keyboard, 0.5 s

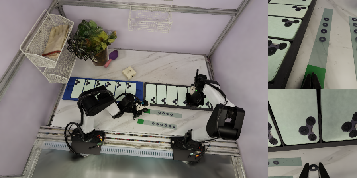R 386 850 365, 0 100 -2, 98 0 -17, 13. L 105 906 348, 87 48 10, 10 1 -99, 2. Camera 919, 2 87 49, 100 -2 0

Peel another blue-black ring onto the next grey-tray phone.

R> d35 f6 w19 x7 L> x1
